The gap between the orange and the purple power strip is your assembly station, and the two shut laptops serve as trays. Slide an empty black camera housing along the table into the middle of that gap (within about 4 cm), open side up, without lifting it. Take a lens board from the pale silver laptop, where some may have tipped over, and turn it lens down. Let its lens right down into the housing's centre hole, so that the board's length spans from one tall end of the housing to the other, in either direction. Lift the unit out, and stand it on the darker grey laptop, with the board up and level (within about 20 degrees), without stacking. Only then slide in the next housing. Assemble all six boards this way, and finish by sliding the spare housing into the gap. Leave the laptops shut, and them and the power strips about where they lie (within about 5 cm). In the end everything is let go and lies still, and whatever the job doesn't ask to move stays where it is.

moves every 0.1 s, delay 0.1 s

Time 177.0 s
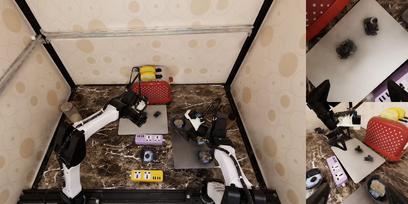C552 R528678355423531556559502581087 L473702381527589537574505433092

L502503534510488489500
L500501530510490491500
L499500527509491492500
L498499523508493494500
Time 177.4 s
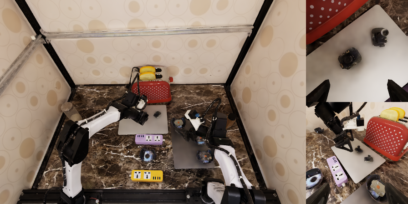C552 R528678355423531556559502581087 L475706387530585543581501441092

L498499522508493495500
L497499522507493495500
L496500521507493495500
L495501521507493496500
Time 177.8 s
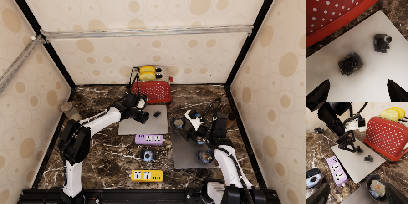C552 R528678355423530556559502581087 L476708389532583545583499444092

L494498519507494497500
L494496517507495498500
L494495515506496498500
L494495514506496498500
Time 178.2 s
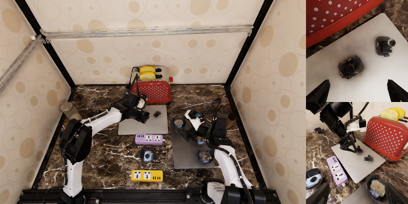C552 R528678355423531556559502581087 L476709391532582547584497446092

L493495513506497499500
L493495513506497499500
L494495512505497499500
L497494509505498499500
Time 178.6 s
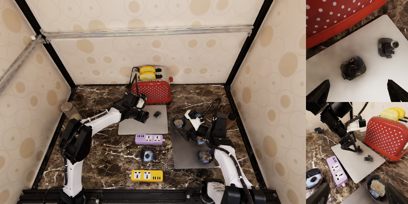C552 R528678355423531556559502581087 L475709392532582548585497447092

L500495505503499499500
L501496502
L501496500
L501497500
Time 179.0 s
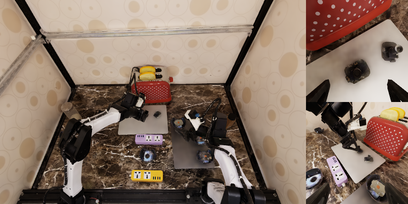C552 R528678355423530556559502581087 L474708394532580551586499449092

L501497500
L501497500
L501497500
L501497500
L501497500
L501497500
L501497500
L501497500
L501497500
L502505503501500500491
L503510506501500500491
L504515508501500500482
L504516507500500500482
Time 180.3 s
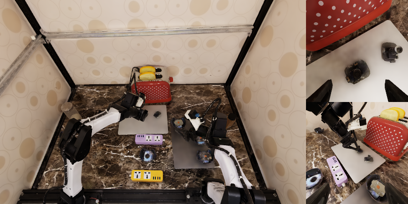C552 R528678355423530556559502581087 L475708394532579552586499449081

L504519507500500501482
L503517506500500501482
L504516507501500500482
L504516507501500500488
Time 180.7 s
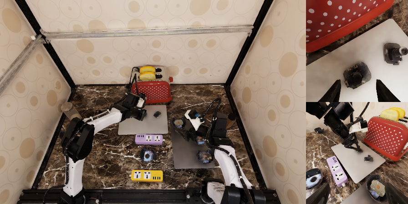C552 R528678355423530556559502581087 L475711396532580552586499449053

L503516508501500500495
L503517507
L503515506
L502512505
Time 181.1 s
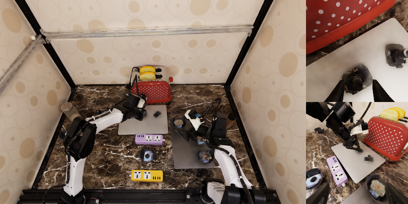C552 R528678355423530556559502581087 L476714397532579552586499449045

L502509505
L501508504
L501509504
L500509502
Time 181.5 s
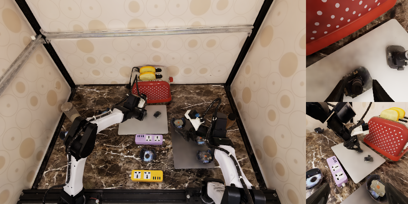C552 R528678355423530556559502581087 L477715397532579552586499449045

L499507501
L500502501
hold
hold
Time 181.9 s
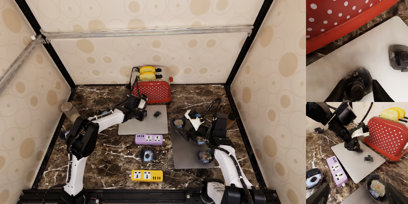C552 R528678355423530556559502581087 L477717398532579552586499449045

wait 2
R500500500500500500491 L500500500500500500491
R500500500500500500491 L500500500500500500491
R500500500500500500492 L500500500500500500482
L500500500500500500482
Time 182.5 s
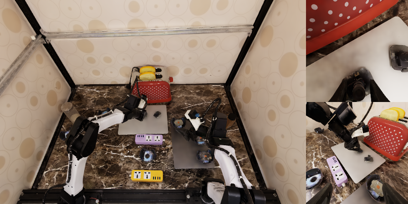C552 R528678355423530556559502581078 L477717398532579552586499449034

L500500500500500500482
L500500500500500500482
L500495500499500499491
L500490500499500498491
